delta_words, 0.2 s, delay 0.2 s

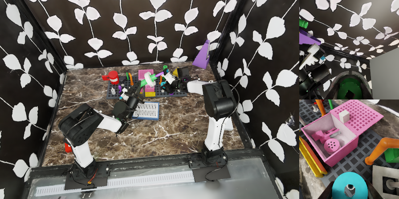R 85 802 635, -62 64 47, 63 4 77, 40. L -53 638 515, 40 -27 87, -53 -85 -2, 28. Camera 880, -1 84 55, 100 1 0

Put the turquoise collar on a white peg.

R left 1 down 13 away 1 tipaway 0 close 40 L right 0 close 28
